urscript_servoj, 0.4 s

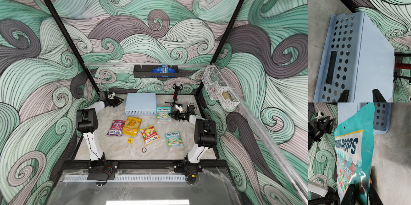R joints -8 102 54 -6 -64 27, 382 -202 124, 36 86 -36, 5 -41 -91, 15. L joints 7 124 89 -11 44 -38, 547 256 118, 58 -63 -52, 13 -55 82, 26. Camera -118 -49 894, 64 -1 -77, -1 -100 1
servoj([-0.1349, 1.7803, 0.9364, -0.1056, -1.1250, 0.4671]) # right
rq_move(213) # right
servoj([0.1191, 2.1588, 1.5563, -0.1950, 0.7625, -0.6702]) # left
rq_move(182) # left

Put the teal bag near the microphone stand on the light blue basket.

servoj([0.0078, 1.8936, 1.1412, 0.0220, -1.0982, 0.7075]) # right
rq_move(255) # right
servoj([0.0097, 1.9420, 1.3841, -0.2284, 0.7048, -0.7321]) # left
rq_move(168) # left
